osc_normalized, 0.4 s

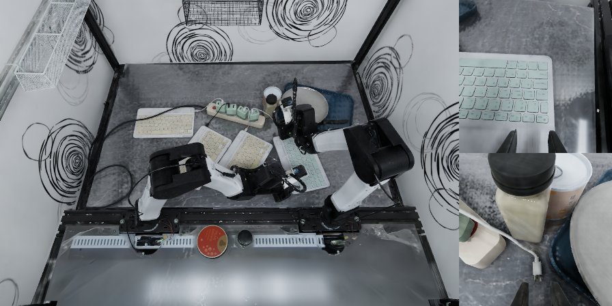R 377 -177 46, 73 27 -63, 35 -94 0, 22. L 118 -195 49, 21 -83 -52, -97 -25 0, 27. Camera -168 28 854, 45 0 -89, -1 -100 -1

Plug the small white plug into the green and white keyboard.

[0.097, 0.039, -0.084, -0.014, 0.016, 0.018, 0.62, -0.019, 0.011, -0.119, 0.046, 0.008, -0.004, 0.42]
